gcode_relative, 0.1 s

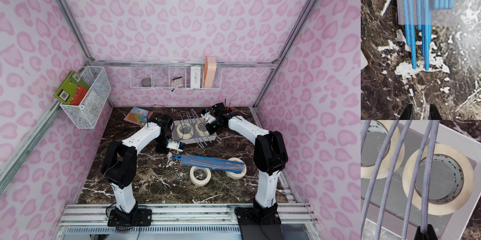R 463 -116 103, 39 28 -88, 59 -81 0, 2. L 307 141 100, -3 -14 -99, -98 18 1, 18. Camera -104 70 871, 64 -1 -77, -1 -100 0

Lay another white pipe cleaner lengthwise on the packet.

T1 G91 G1 X-13.7 Y-3.9 Z-0.4 A-0.1 B0.0 C2.4 S0.0
T2 G91 G1 X0.0 Y0.0 Z0.0 A0.0 B0.0 C0.0 S18.2
